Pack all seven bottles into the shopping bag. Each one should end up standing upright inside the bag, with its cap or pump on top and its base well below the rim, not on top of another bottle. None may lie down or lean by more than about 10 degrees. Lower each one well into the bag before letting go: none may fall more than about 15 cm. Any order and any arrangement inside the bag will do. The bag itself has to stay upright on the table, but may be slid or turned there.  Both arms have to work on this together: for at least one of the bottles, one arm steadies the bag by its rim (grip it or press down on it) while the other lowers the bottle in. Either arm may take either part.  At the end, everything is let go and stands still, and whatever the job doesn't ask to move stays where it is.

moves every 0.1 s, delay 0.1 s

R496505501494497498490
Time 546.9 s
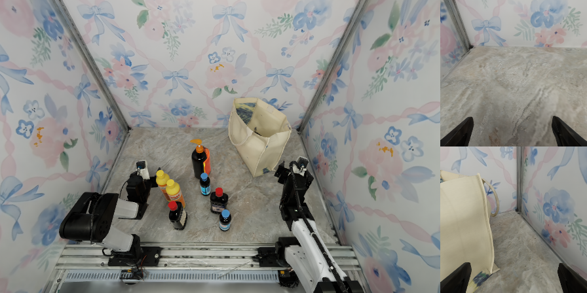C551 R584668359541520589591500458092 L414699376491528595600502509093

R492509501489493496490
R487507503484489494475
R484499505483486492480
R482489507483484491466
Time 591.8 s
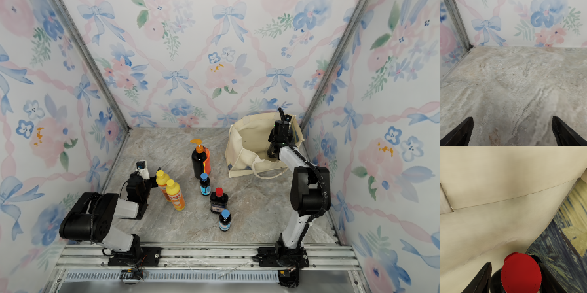C551 R583675416536547581591500460048 L414699376491529595600502509093

R496528490489498501500
R496529490488498501500
R496520483484499500500
R496510478481500498500
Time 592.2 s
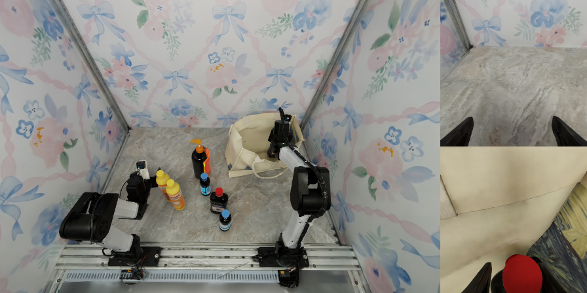C551 R583676416535548580592500460048 L414699376491529595600502509093

R494499477484499498500
R493483479490499497500
R488477478493498498500
R485470478495496498500
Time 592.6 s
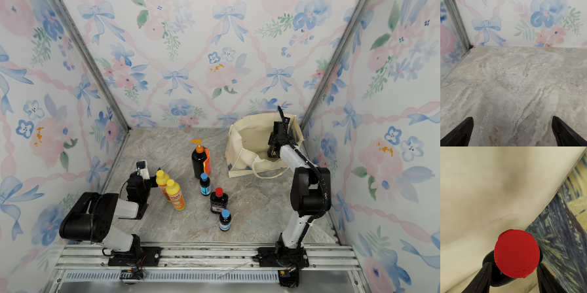C551 R583680411535560572592493461048 L414699376491529595600502509093

R482465478497494499500
R481464477497493499500
R476464473496489501500
R471464470495486503500
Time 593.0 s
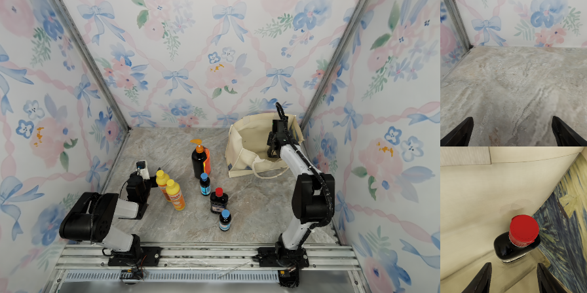C551 R578673406532562572594490467048 L414699376491529595600502509093

R463461463495481505500
R457458457496476507500
R455455452498473507500
R455454450499472507500
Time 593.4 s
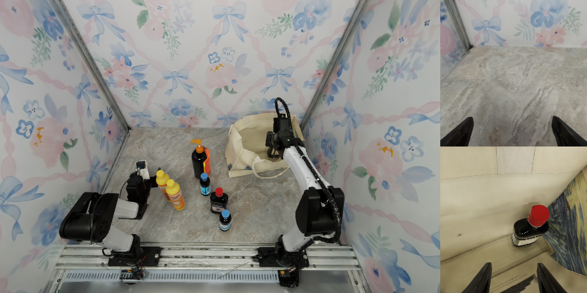C551 R569663397516565574598494483048 L414699376491529595600502509093

R459461453499473506517
R462469456499474505517
R468478463499478503509
R468480462499478502511
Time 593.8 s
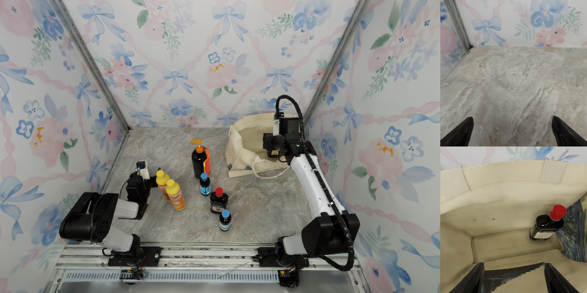C551 R559651385495564577600500507064 L414699376491529595600502509093

R468480459500477502511
R473483465500480501506
R473485462500479501500
R470489460500477499500
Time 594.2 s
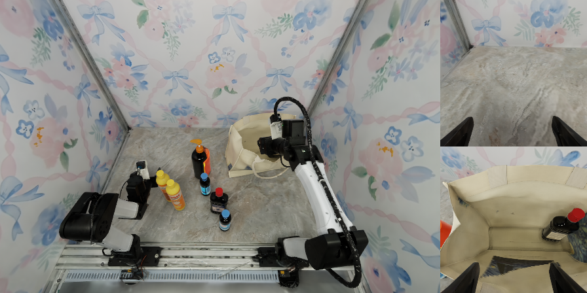C551 R552646376480562576597500525074 L414699376491529595600502509093

R467493456499474498500
R466496453500472498500
R466502453499471498500
R466508454498471497500
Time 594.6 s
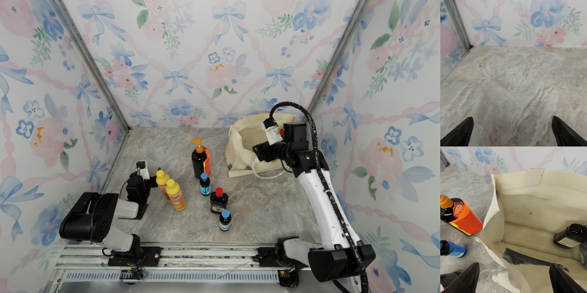C551 R544642367465561571589498546074 L414699376491529595600502509093

R466512456497471497500
R467514457497471497500
R469518459496471498500
R470519460496472498500
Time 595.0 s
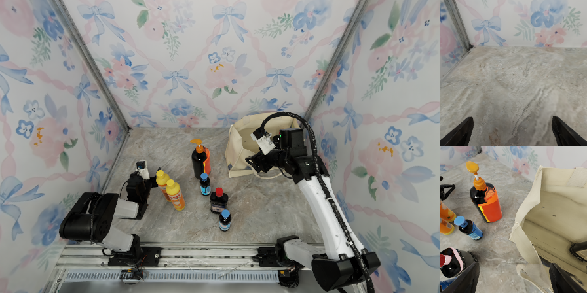C551 R535645357450562560574495568074 L414699376491529595600502509093

R470522461496472498500
R470523461496472499500
R471525462495472499500
R473525465495473500500
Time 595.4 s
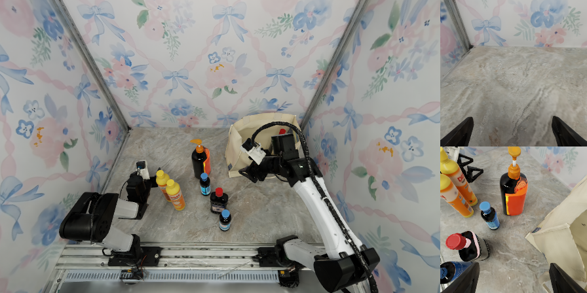C551 R526652350438565544554495584074 L414699376491529595600502509093

R480519472495479500500
R482519475494482501500
R484518477494484501500
R484517477494484501500
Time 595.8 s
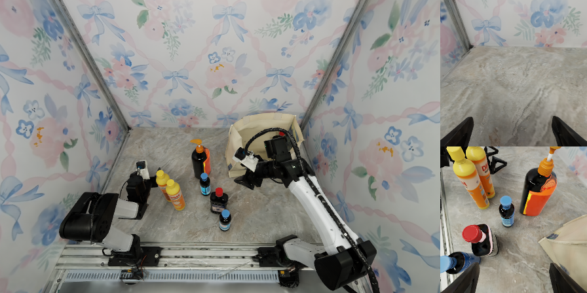C551 R521657344432567531537495593074 L414699376491529595600502509093

R486515480495486501500
R489511482495489501500
R491510483495491501500
R492509484495492501500
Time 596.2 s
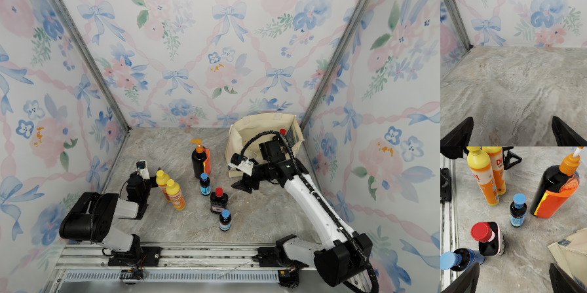C551 R518661342430568522527496596074 L414699376491529595600502509093

R492510485495492501500
R492510485494492501500
R492510485494493501500
R493507486495494501500
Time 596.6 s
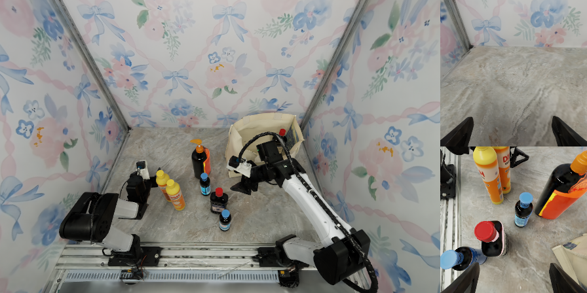C551 R516663341429568518522497597074 L414699376491529595600502509093

R494505487495495501500
R496503488496496502500
R496502489496496502500
R497502489496497502500
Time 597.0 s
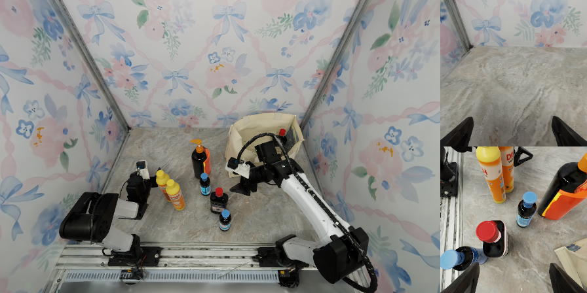C551 R515665340429569516520498598074 L414699376491529595600502509093

R497501489496497502500
R498501490496497501500
R498501492496498501500
R500501494497499500500
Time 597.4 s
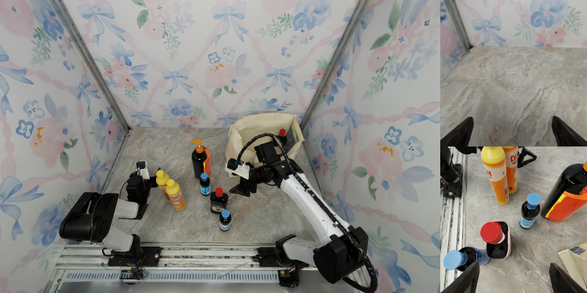C551 R515665338428568513518500598074 L414699376491529595600502509093

R500501496
R501500498
hold
hold
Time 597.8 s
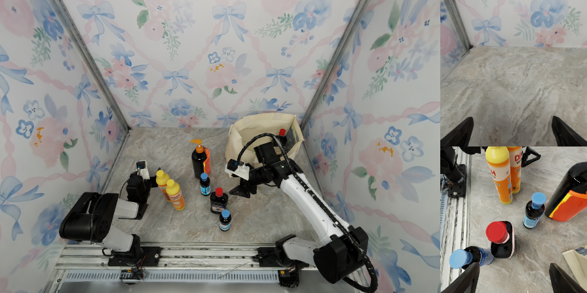C551 R514665337427568511517502599074 L414699376491529595600502509093

hold
hold
R500499502
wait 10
R493502500502495502500
R487505499504491503500
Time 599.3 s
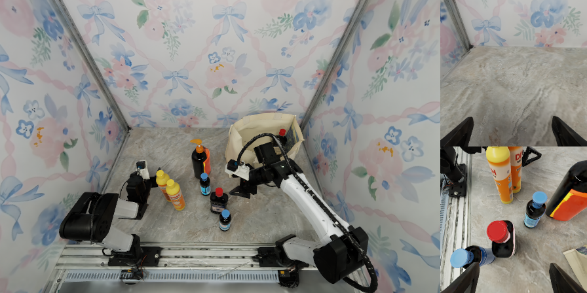C551 R515665337427568511517502599074 L414699376491529595600502509093

R481511496503487503500
R479517492502484503500
R479522491501483503500
R480524490501483503500
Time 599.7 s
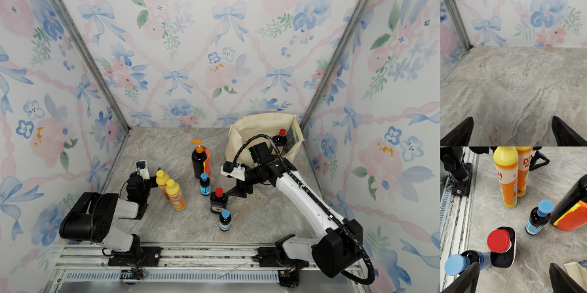C551 R510668337425566505506500600074 L414699376491529595600502509093

R479523490502483504500
R479522489503484504500
R482523488500486503500
R486524487498488501500
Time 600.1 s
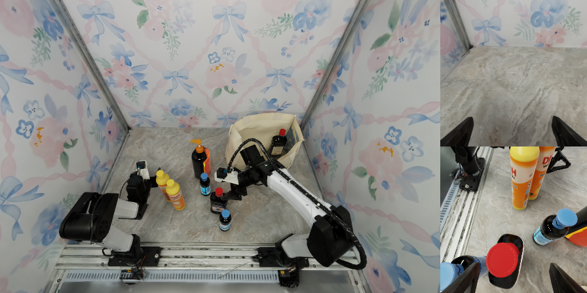C551 R504674335424565495492498600074 L414699376491529595600502509093

R492518490497491500478
R496513491498494500478
R499507492498496501488
R499505492498497501500
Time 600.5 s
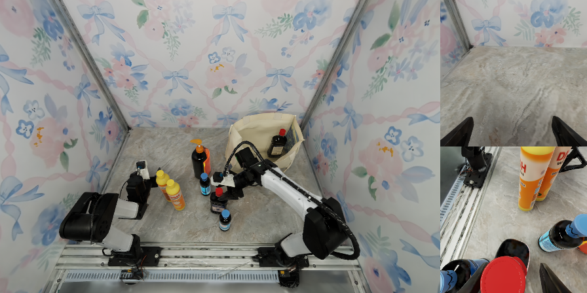C551 R501679334425565489485499599053 L414699376491529595600502509093

R499505492498497501500
R500505492498498501500
R500504493498498500460
R500502496499499500460
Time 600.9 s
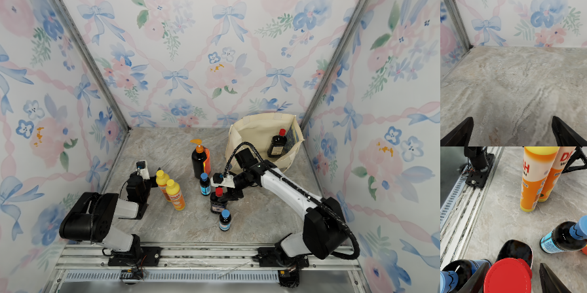C551 R501680333425565488483499599044 L414699376491529595600502509093

R500500498499499500465
R500500499499500500475
R500500499499500500475
R500499499499500500475
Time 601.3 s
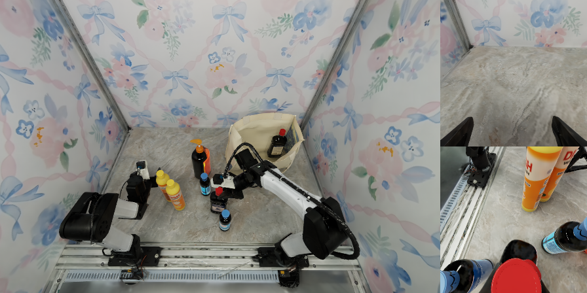C551 R501680333425565487483500598025 L414699376491529595600502509093

R500484499
R500470499
R500455500
R498443502
R496437503503500504490
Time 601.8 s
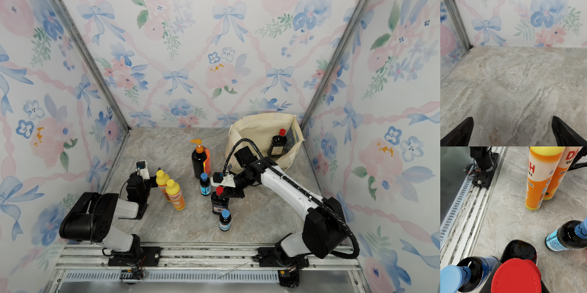C551 R502675332427567485483504598025 L414699376491529595600502509093

R497438502503500504490
R498456500501500503490
R499473498
R500485498
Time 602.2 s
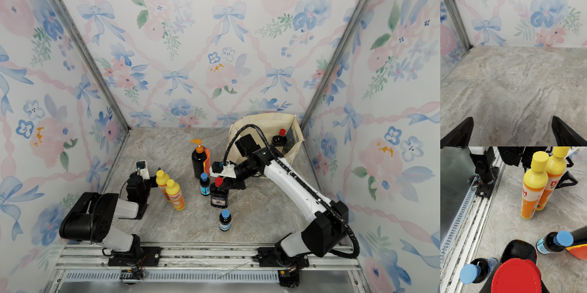C551 R501661333426566486482501598025 L414699376491529595600502509093

R499488499
R497486502503500504490
R496484503504500504490
R496484504504500504490
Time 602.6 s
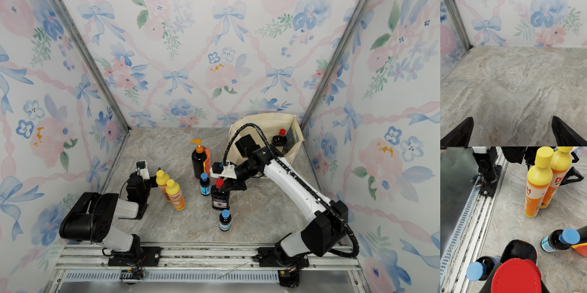C551 R502661332427567484482504598025 L414699376491529595600502509093

R496486503504500504490
R498491501502500503490
R499495500
R499496499
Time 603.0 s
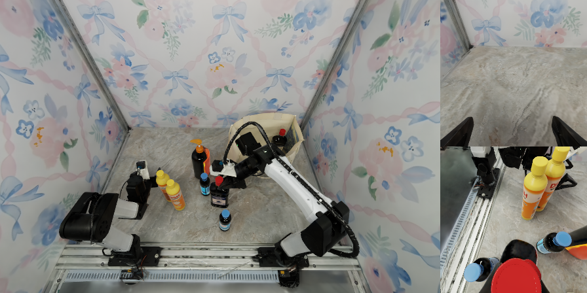C551 R501659333426566486482501598025 L414699376491529595600502509093

R499496499
R505492501500505500490
R511488503499510497490
R518479506499516496490
R524473510500521494490
R531469514500526493490
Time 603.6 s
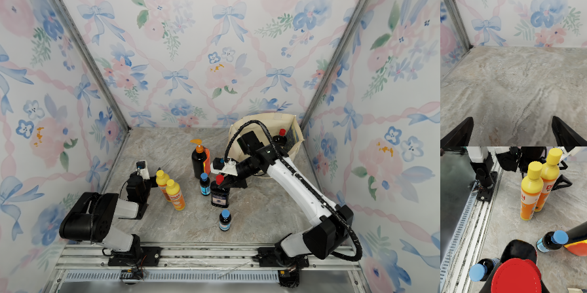C551 R502654333425566490489502599025 L414699376491529595600502509093

R534469516500530492490
R536470516500531493490
R536471517500532493490
R537472518500532494490
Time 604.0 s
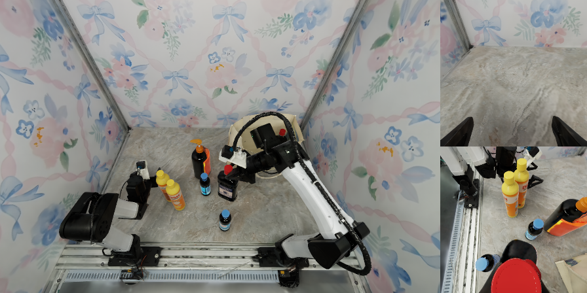C551 R510642335426567510514500599025 L414699376491529595600502509093

R537472520501533495490
R537472521502533496490
R538472521503533496490
R539471522504534497490
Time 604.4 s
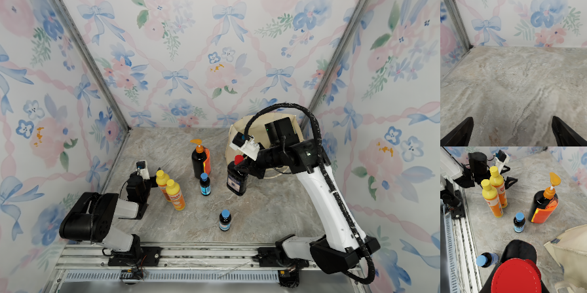C551 R518631338432568529539500592025 L414699376491529595600502509093

R540471524505534497490
R541471525506535498490
R541470526507535499490
R542471529508535499490
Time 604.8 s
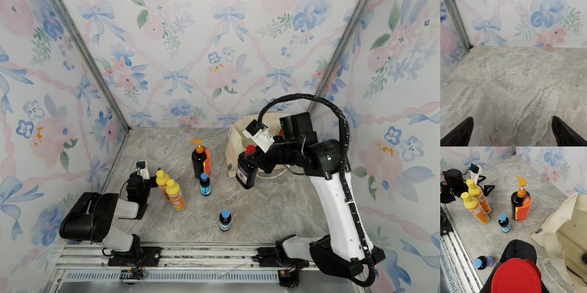C551 R527620341442566548562499578025 L414699376491529595600502509093

R543471531509536500490
R543471534510536500490
R543472537510536500490
R543474539511535500490
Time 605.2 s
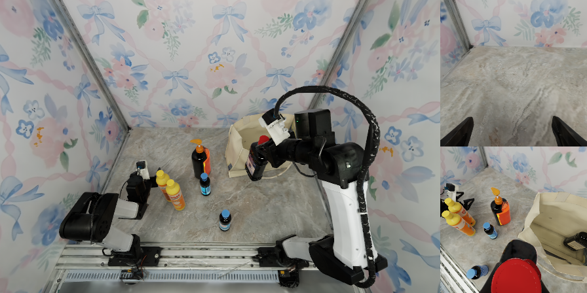C551 R536611343454561565581498559025 L414699376491529595600502509093

R544475541511535500490
R545478543511535499490
R545476545513536499490
R546479547513537499490
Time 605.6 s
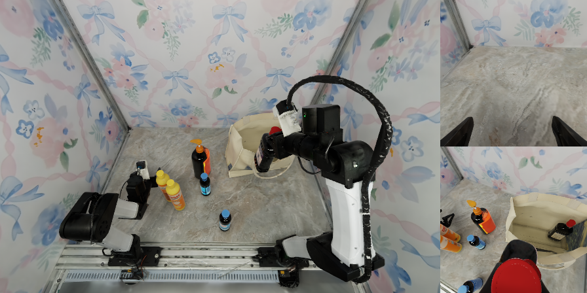C551 R544607348471559576593498538025 L414699376491529595600502509093

R547480549513538499490
R545482550513536500490
R543485550513534499490
R539488546512532499490
